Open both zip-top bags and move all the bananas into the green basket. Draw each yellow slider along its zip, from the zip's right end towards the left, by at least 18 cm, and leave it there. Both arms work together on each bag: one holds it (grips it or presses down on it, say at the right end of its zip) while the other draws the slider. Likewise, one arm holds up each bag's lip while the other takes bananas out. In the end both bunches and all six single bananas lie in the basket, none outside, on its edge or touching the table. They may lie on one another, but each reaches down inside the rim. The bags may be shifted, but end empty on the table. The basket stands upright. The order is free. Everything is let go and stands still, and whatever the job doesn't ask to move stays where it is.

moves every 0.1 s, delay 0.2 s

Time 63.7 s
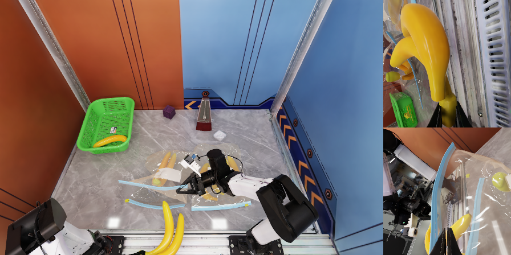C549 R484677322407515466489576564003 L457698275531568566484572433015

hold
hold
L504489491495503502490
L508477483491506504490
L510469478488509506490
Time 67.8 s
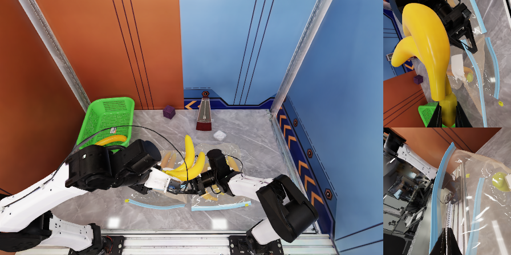C549 R484677322407515466489576564003 L473640328531583547468556423016

L519491536504503490490
L516491546505501491490
L518492537504503491490
L517492536505504491490
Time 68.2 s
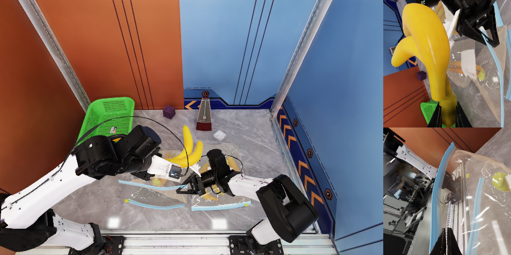C549 R484677322407515466489576564003 L472640338529581550472558423016

L514491539505503490490
L510492546506502491490
L513493538505503491490
L511493537506503492490
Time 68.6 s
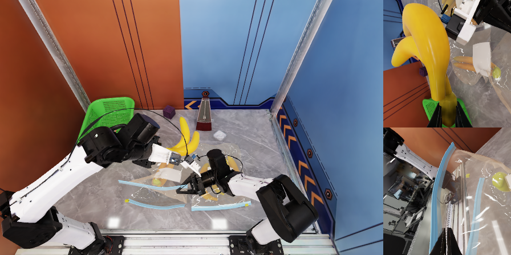C549 R484677322407515466489576564003 L470641349526581553475559423016

L508492539506503491490
L503493547507502491490
L507493539506503492490
L506494538507503492490
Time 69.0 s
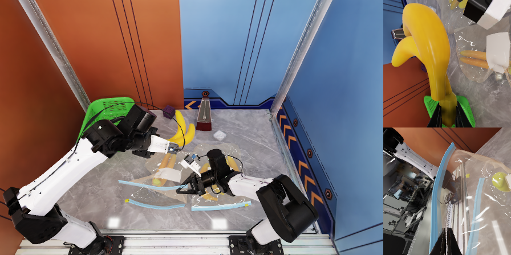C549 R484677322407515466489576564003 L466643359524580555478560423016

L503494539507503492490
L496494546508502492490
L500495538507502493490
L500497537507503494490
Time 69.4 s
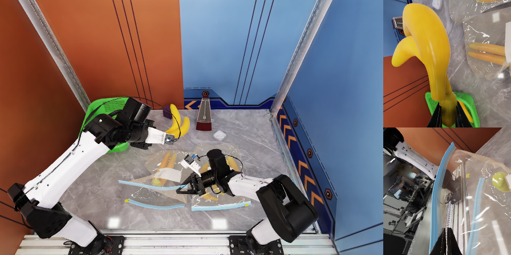C549 R484677322407515466489576564003 L461644369521579558481562424016

L497498538507503494490
L490499544507502494490
L495498537507503494490
L495499536507503494490
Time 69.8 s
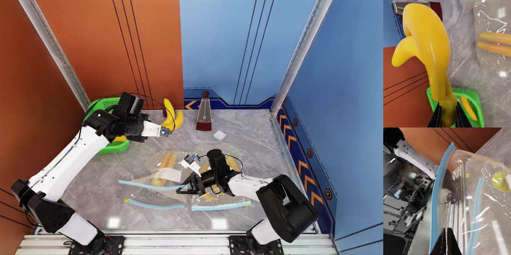C549 R484677322407515466489576564003 L454646378518578560483563424016

L493499536507503494490
L485502542507502495490
L491502536507503495490
L491502534507503496490
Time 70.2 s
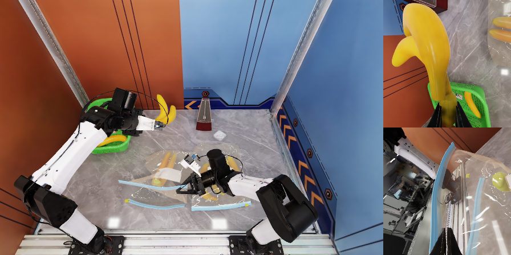C549 R484677322407515466489576564003 L447648386514577562486564424016

L489501534508503495490
L481504538507502496490
L486504533507503496490
L486506532506503496490
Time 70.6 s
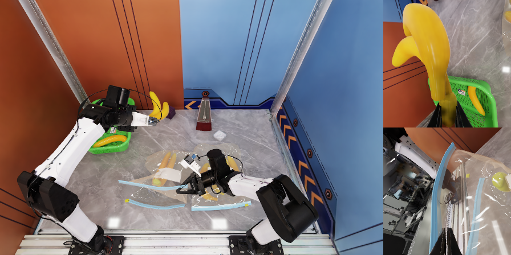C549 R484677322407515466489576564003 L437651394510576564489565425015

L485505532507504496490
L478506536508502496490
L484505531507503496490
L484507530507503497490
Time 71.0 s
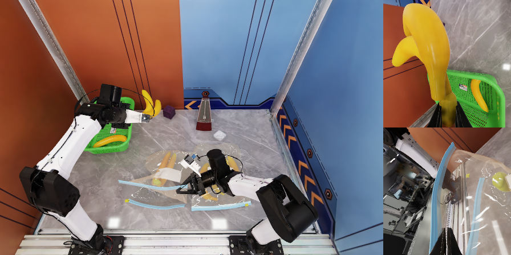C549 R484677322407515466489576564003 L429653399507576565491565425015

L483507530507503497490
L475510533508502497490
L481508529507503497490
L481510528507503497490
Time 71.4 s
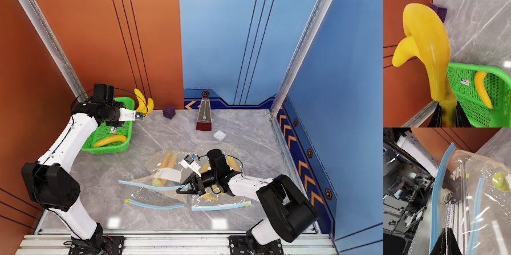C549 R484677322407515466489576564003 L420657404503575566493566425015

L480509528508504497490
L473511530508503497490
L480509526508503497490
L480512526508503498490
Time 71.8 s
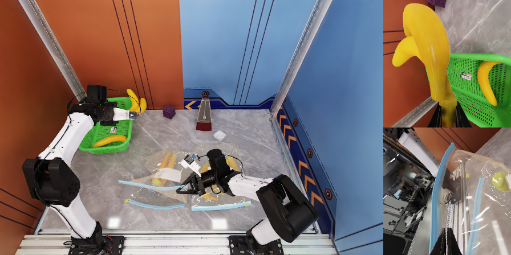C549 R484677322407515466489576564003 L408662409499575566495566425015

L480513526508503498490
L474515528508503498490
L478512525508503498490
L479516524508503498490
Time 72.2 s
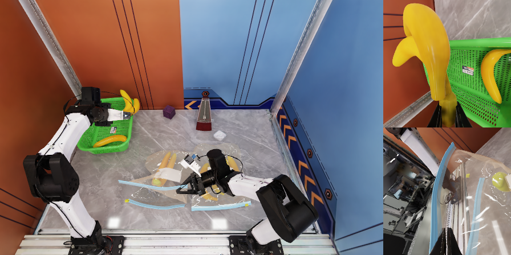C549 R484677322407515466489576564003 L401666412496575567497566425015

L480517524508503498490
L475521526509503498490
L479517523508503498490
L480520521508503498490
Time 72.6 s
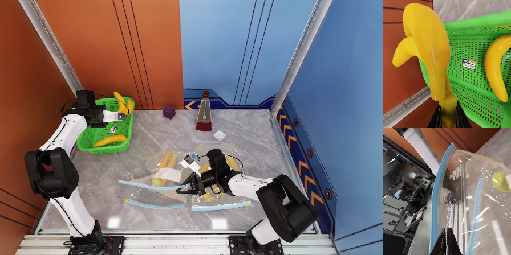C549 R484677322407515466489576564003 L392672415492574567499567425015

L482521522509504498490
L479527523509503498490
L484522521508503498490
L486525519508504498490
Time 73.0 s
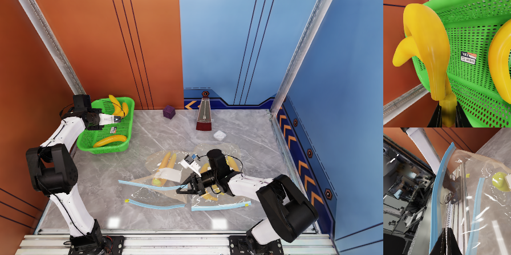C549 R484677322407515466489576564003 L384681417490574566501567426015

L488526518508504498490
L486532518509504498490
L489526517508504498490
L492528514507504498490
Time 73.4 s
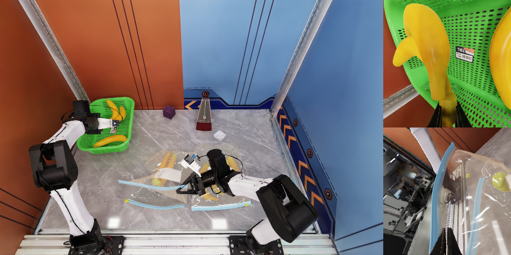C549 R484677322407515466489576564003 L378691419488574566503566425015

L495528514508505498490
L497520514508505498490
L498522511507505498490
L499520510507505498490
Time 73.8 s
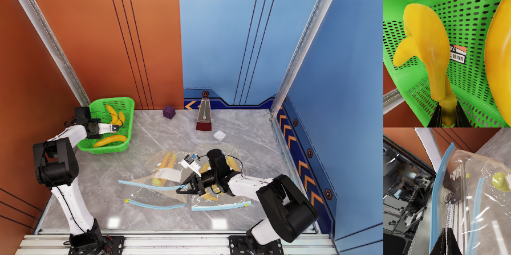C549 R484677322407515466489576564003 L375701419487575564504565424015

L500513510507505498490
L500511509506505498490
L500509507505505498519
L501508506504505498519
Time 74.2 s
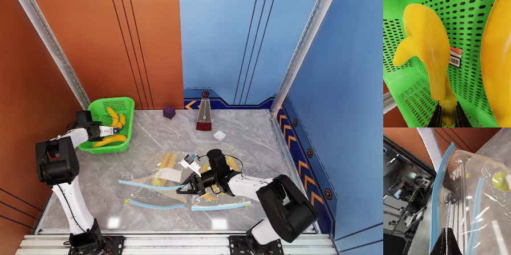C549 R484677322407515466489576564003 L375704420487574566503567426015

L501508506504505498515
L501507506504505498500
L502505505504504498500
L503501505504503498500
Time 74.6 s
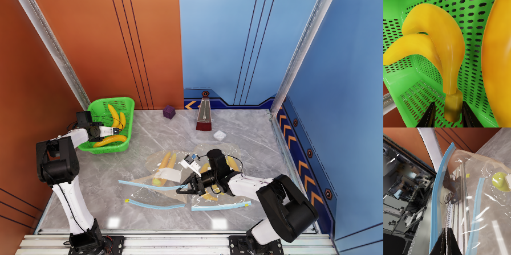C549 R484677322407515466489576564003 L374706420488574567502567426033

L505485505505502499500
L505476504505501500500
L504475502503500500500
L504470502503500501500
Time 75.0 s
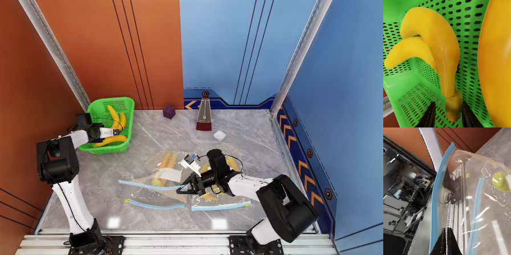C549 R484677322407515466488576564003 L375707421491572568502569427033

L505466503504500501500
L504461505505499501500
L503458506505499501500
L503458507505499501500
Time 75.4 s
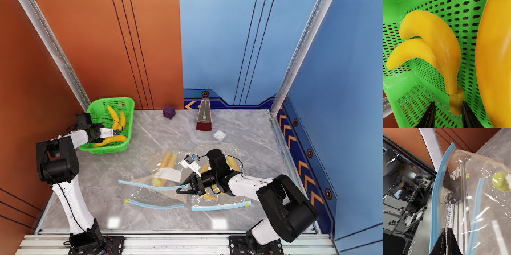C549 R484677322407515466489576564003 L375706420491573568502568427033

L503460506505499501500
L504462505505499501500
L505463505505498501500
L505464505505498501500
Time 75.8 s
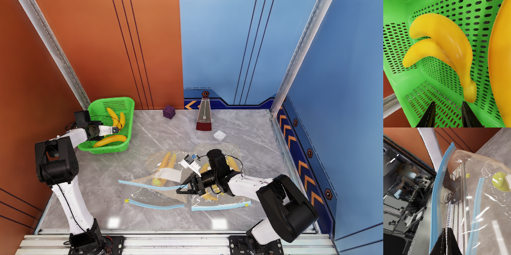C549 R484677322407515466489576564003 L375702421491572569502569428033

L504465505505498501500
L503467504504498501500
L502468504504498501500
L502469504504498501500
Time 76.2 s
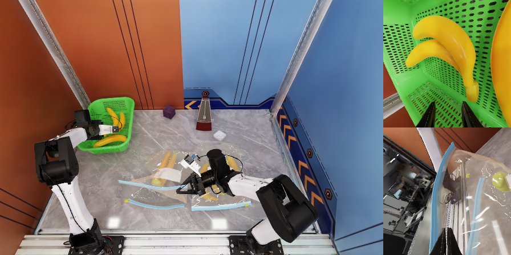C549 R484677322407515466488576564003 L375701422491572569502570428033

L502470503504498501500
L502473503504499501500
L501482502503499501500
L500494501
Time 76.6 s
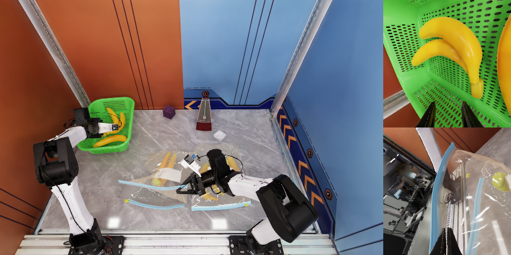C549 R484677322407515466488576564003 L376693423490569572502573431033

L499505499
L500507499
L500506499
L500506500
